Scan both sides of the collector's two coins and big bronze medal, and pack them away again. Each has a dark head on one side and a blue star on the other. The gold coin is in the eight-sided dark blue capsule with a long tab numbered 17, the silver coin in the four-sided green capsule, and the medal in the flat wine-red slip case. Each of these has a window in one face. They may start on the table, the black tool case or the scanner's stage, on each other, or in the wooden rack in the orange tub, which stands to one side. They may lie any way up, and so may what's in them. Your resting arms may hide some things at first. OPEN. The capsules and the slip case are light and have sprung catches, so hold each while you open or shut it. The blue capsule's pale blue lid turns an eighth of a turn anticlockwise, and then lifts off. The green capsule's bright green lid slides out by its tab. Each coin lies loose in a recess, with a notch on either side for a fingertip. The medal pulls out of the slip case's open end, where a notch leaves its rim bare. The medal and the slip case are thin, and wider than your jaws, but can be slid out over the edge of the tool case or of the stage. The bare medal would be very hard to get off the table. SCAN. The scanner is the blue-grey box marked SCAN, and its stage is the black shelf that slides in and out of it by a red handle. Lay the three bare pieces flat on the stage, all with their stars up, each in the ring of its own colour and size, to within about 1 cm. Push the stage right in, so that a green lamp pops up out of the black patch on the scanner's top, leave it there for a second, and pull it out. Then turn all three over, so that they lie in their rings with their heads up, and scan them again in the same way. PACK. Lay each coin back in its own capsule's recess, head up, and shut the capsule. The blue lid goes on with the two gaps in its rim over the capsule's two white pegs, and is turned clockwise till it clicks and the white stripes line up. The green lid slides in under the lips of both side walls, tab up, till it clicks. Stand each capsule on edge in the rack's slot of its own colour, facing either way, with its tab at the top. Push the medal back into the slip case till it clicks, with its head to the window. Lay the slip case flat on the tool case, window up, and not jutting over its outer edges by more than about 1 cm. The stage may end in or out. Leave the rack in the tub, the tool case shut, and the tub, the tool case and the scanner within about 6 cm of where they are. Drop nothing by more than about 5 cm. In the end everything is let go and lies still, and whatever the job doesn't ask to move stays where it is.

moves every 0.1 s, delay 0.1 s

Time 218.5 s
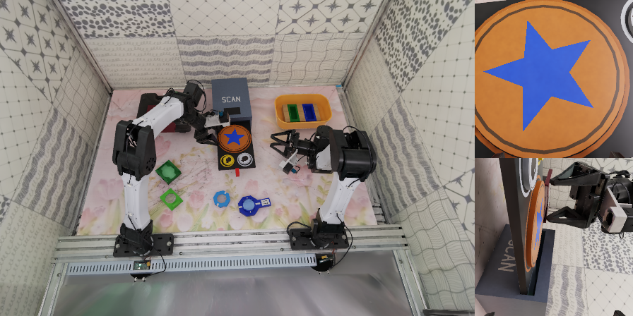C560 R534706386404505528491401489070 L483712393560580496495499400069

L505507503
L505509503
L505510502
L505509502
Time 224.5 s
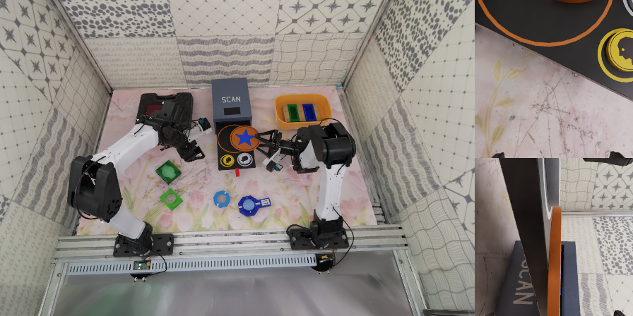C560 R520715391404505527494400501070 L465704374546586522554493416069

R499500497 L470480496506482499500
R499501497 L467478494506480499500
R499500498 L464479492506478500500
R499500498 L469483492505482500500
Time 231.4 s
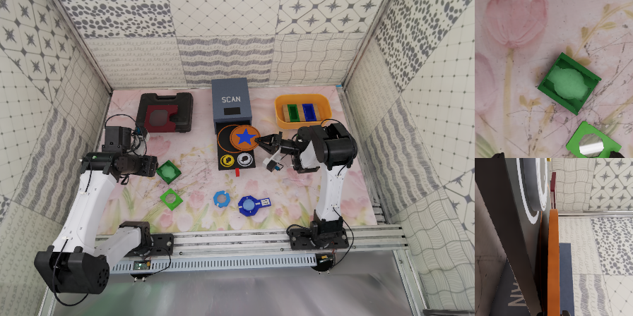C560 R520712390404505526495400501006 L424694354508588547599500483069

R500447499
R500445498
R500472500474501505495
R500498501452501510495
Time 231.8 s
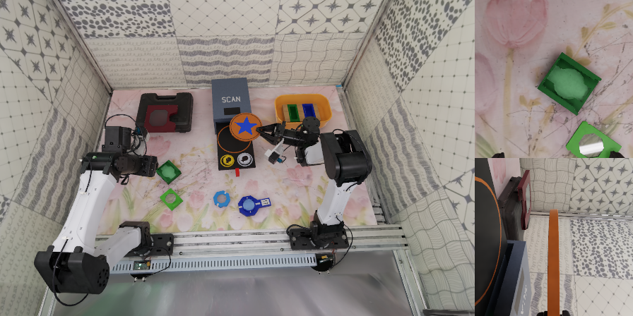C560 R520690390404501527499400499006 L424694354508588547599500483069

R500516502434502515495
R500518501427502518495
R500514501426503520495
R500512502426503521495
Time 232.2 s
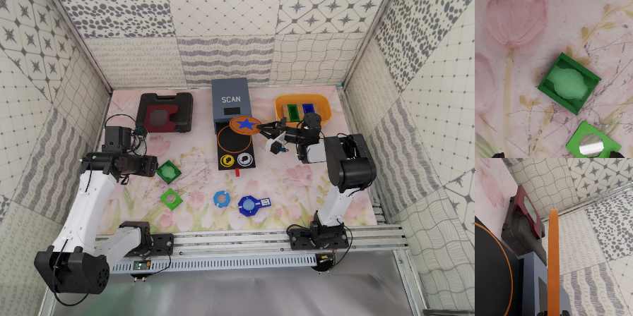C560 R520691390404503527511415551006 L424694354508588547599500483069

R500511502425503521495
R500511502425503521495
R500511502425503521495
R500511502425503521495
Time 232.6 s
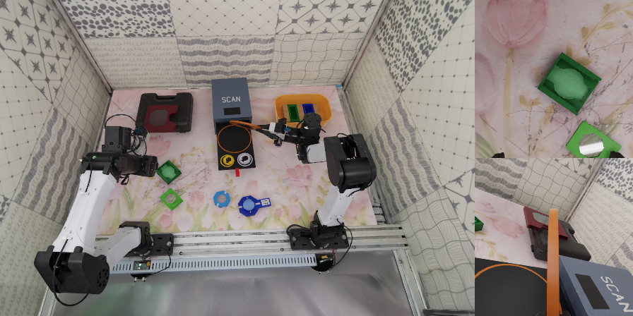C560 R520692391404504527524468592006 L424694354508588547599500483069

R500511502425503521495
R500511502425503521495
R500510502426503521495
R500510502426503521495
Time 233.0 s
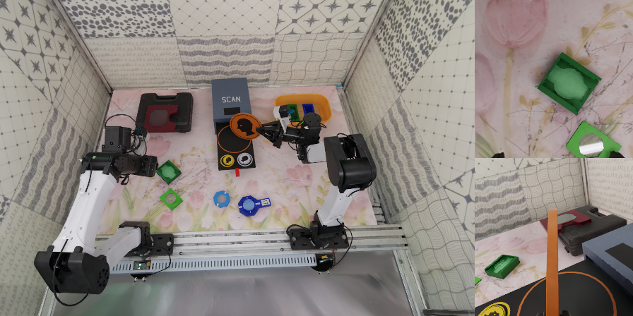C560 R520693390404504526526537589006 L424694354508588546599500483069

R500510502426503521495
R500510502426503521495
R500509502426503521495
R500509502427503521495
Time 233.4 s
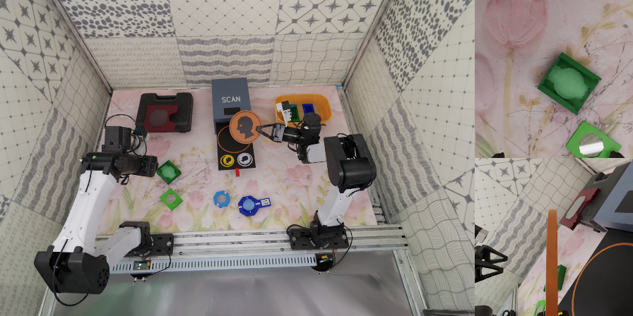C560 R520694390404504526516589544006 L424694354508588546599500483069

R492509503445503508495
R485508505462502495495
R478506507477500484495
R477503506486498479495
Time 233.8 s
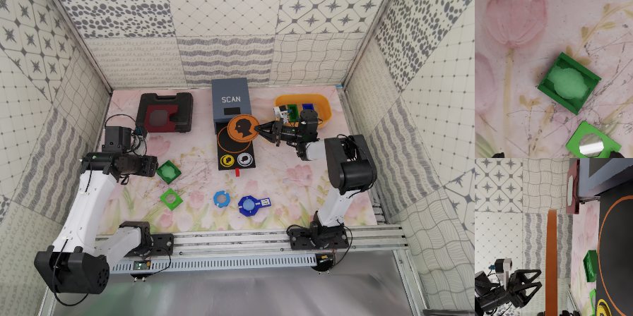C560 R516693391404513524514599501006 L424694354508588546599500483069

R479512503488498475495
R481522500487498474495
R489525495488499479495
R491527495489498479495
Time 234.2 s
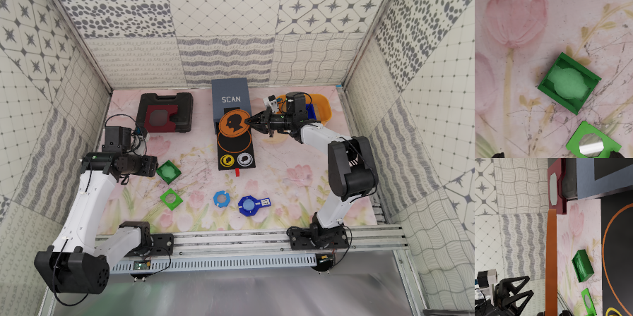C560 R508689393408533521534594497006 L424694354508588546599500483069

R493529497489498479495
R493524499492497482495
R495524498494497488495
R499527496495498492495
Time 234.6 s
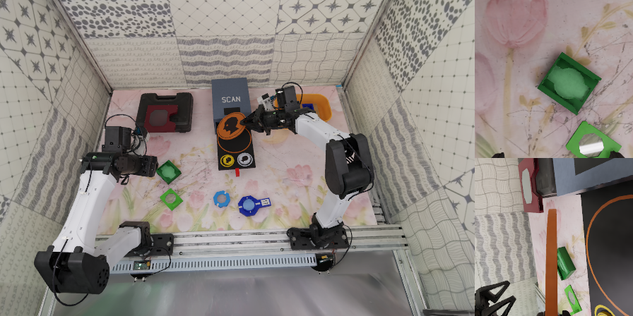C560 R506691393414548518548588493006 L424694354508588546599500483069

R500528497495498495495
R498526498496498497495
R497526497497497498495
R497527497497497498495
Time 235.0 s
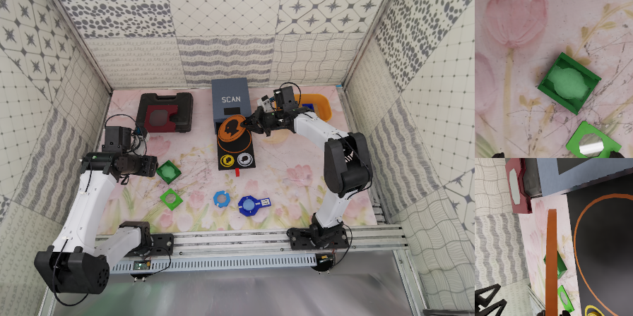C560 R506694393416551518550586491006 L424694354508588546599500483069

R497524497498497499495
R497519498498497499495
R497516498
R497514499
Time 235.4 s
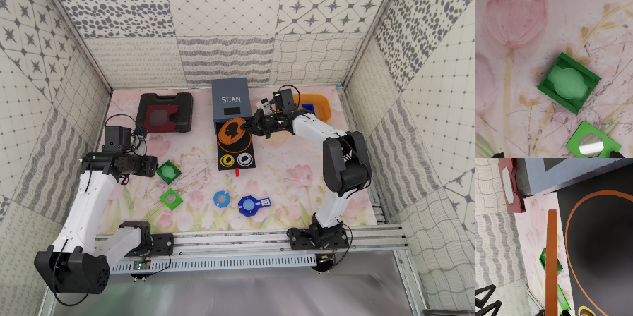C560 R506697392416552517551586490006 L424694354508588546599500483069

R496514499
R496514499
R497512498
R498506498
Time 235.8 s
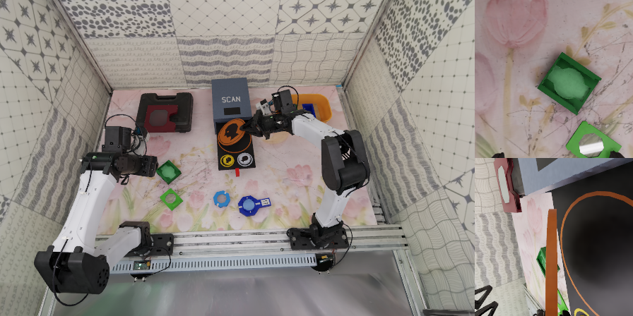C560 R506700392417553515552585489006 L424694354508588546599500483069

R499501498
hold
hold
hold
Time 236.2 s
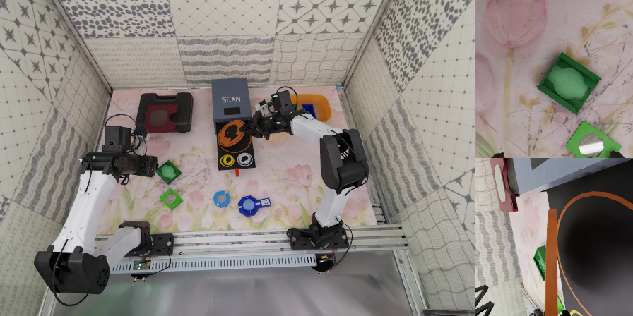C560 R505700392416553515552585491006 L424694354508588546599500483069

hold
hold
hold
hold
hold
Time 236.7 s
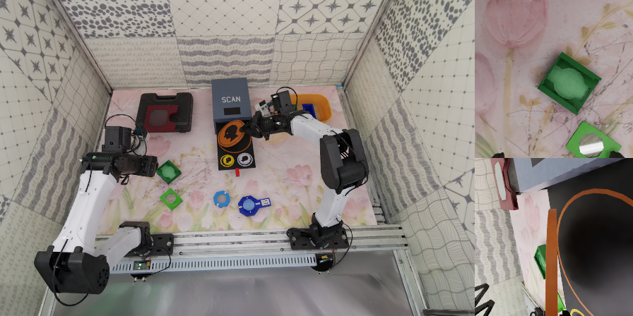C560 R505700392416552514552585490006 L424694354508588546599500483069

hold
R504503503501501500495
R507507506
R507506506
R505504505
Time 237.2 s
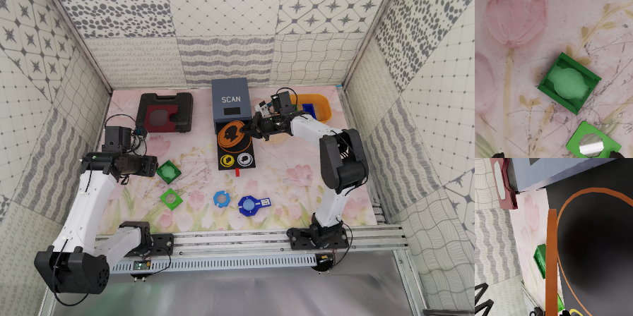C560 R505702392416552514551585491006 L424694354508588546599500483069

R502502503500501500519
R500502502500501500519
R505508502500501500515
R511516502
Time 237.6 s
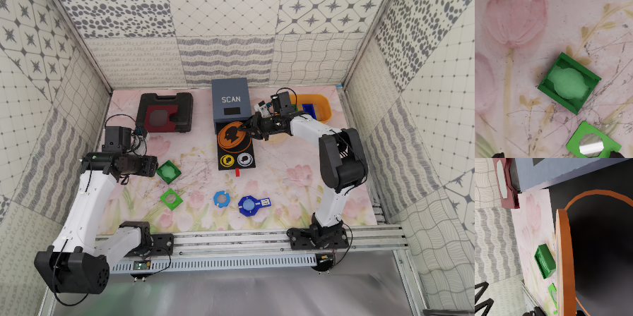C560 R505701392415550514550586493024 L424694354508588546599500483069

R513522501498502499500
R513525502498502498500
R512526502499502498500
R512525502499502498500
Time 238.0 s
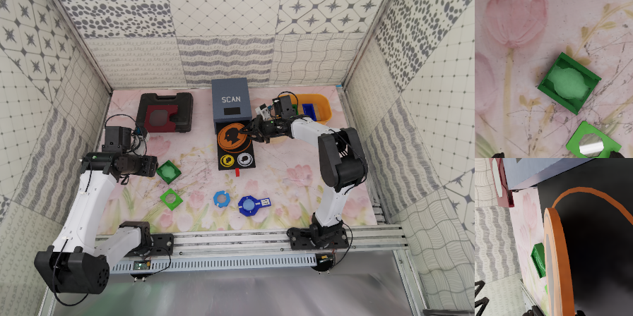C560 R507707391415550513550586492024 L424694354508588546599500483069

R516516500
R520507499
R519502500501502498500
R519502498
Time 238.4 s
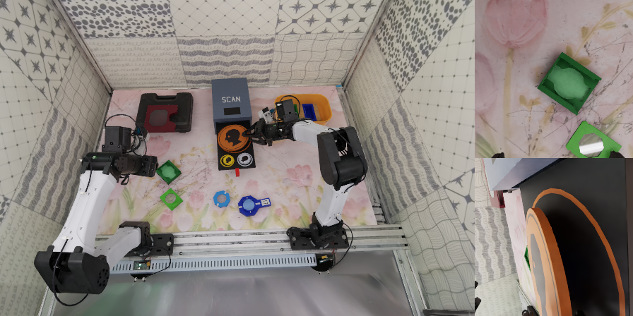C560 R510709392415550514549587492024 L424694354508588546599500483069

R517501495
R517499495
R516497495
R513496495
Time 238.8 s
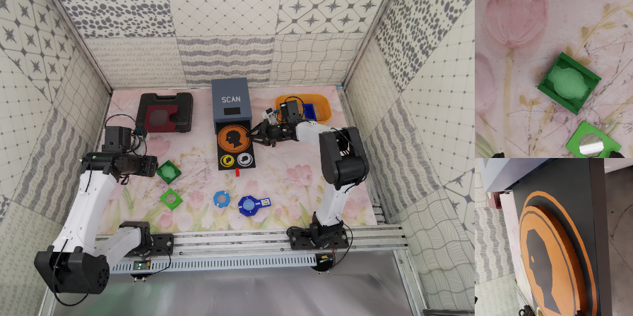C560 R513710392414549515549587494024 L424694354508588546599500483069

R510499495498502498500
R508505495496502497500
R506509496496502496500
R506511497496503495500
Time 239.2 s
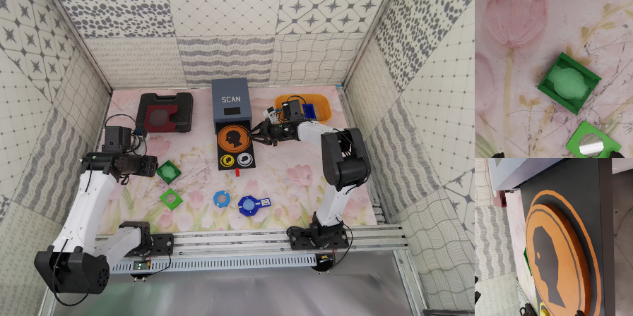C560 R514709391414549514548587495024 L424694354508588546599500483069

R506511497496503495500
R507511498496503496500
R508511499496503496500
R508510499496503496500
R507510499496503496500
R507510499496503496500
R506510498496503496500
R505509498496502496500
R504507499497502497500
R503504500
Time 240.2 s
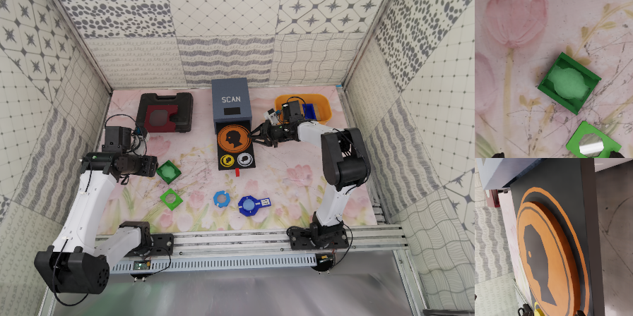C560 R515711390415551514551586491024 L424694354508588546599500483069

R502502501
hold
hold
hold
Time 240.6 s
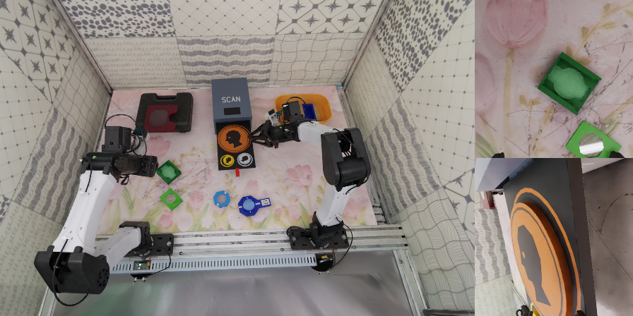C560 R515711390416552515552585490024 L424694354508588546599500483069

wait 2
R507492499 L515500500500499500500
R514485497 L530501500501498500500
R519478496 L540501499501496499500
R518469493503498499500 L540501501502492499491
R516461491506497498500 L537501504502488499491
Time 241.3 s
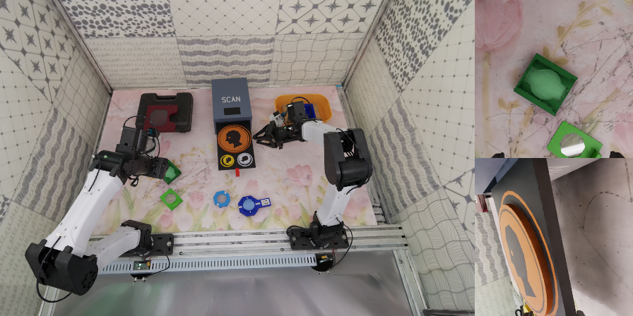C560 R522712390418555515554583486024 L437695352510589545598500478066

R513460490507496498500 L534500506503487499495
R515468486507496494500 L536496507504486498494
R516478483507496490500 L538491509506486497494
R517484481507496487500 L538488511507487496500
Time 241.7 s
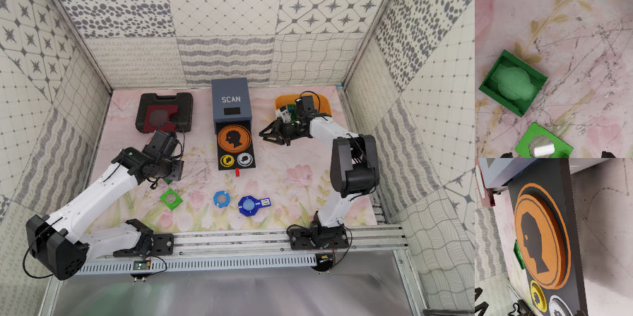C560 R527703386421559516559580493024 L451698352505590543599502484056

R519486481509497485500 L539490510507487496495
R521488481509497483500 L540491509507488497495
R521490482509497484500 L540491508506489497500
R522493480508497483500 L541491507506489497495
